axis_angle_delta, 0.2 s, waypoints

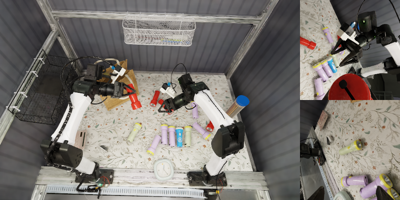R 314 -60 212, -10 73 -67, 59 -50 -63, 67. L 326 99 349, 13 -93 -36, -41 -38 83, 36. Camera -98 6 968, 53 1 -85, 2 -100 0

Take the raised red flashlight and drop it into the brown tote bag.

right position: 1.3 -1.6 -2.3; rotation: -1.00 0.06 -0.05 9.6; gripper: 7.2
left position: -0.8 3.4 2.9; rotation: 0.67 -0.64 0.38 6.0; gripper: 0.0
